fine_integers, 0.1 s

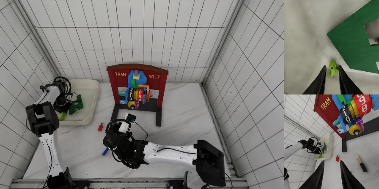R 244 62 231, 90 31 -30, 4 -75 -66, 36. L 440 468 31, -4 25 -97, -17 -96 -24, 29. Camera -120 -62 880, 64 0 -76, 0 -100 0
24391,6250,23070,-20784,4517,-13378,3620,43957,46843,3055,-28805,2444,932,2936

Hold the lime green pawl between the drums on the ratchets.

24400,6230,23081,-20774,4538,-13367,3622,43952,46923,2163,-28852,2482,1084,3000
